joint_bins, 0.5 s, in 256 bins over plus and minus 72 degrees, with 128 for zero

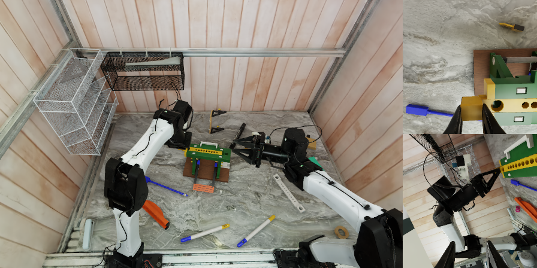R joints 19 74 48 17 -51 103, 313 -63 281, 33 94 -10, -37 3 -93, 37. L joints -23 113 107 -69 -3 -12, 408 143 155, 26 -5 -96, -19 -98 0, 23. Camera -123 71 887, 63 -2 -78, -2 -100 0

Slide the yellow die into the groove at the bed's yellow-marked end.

128 128 128 128 128 128 100 126 129 130 127 127 126 0
